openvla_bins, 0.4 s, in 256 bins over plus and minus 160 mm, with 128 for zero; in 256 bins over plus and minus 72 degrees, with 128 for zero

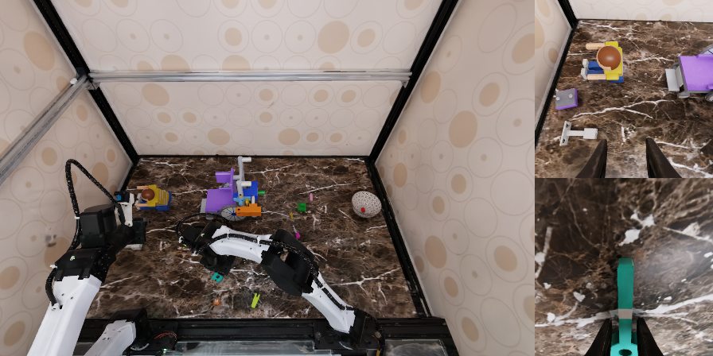R -160 316 869, -1 63 78, 92 32 -24, 24. L -390 136 759, -4 -17 98, 100 -4 4, 35. Camera 888, 1 -64 -77

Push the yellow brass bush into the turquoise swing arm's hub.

129 128 128 127 127 129 30 128 128 128 128 128 128 92
